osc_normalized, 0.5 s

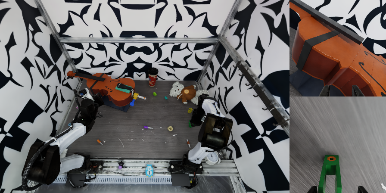R 268 -395 78, -4 1 -100, -90 44 4, 44. L 393 269 224, 98 8 -19, 16 -87 47, 24. Camera -137 -39 897, 61 -1 -79, 0 -100 1

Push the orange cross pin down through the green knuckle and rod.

[0.004, -0.002, -0.014, 0.002, -0.006, -0.015, 0.00, 0.000, 0.000, 0.000, 0.000, 0.000, 0.000, 0.46]
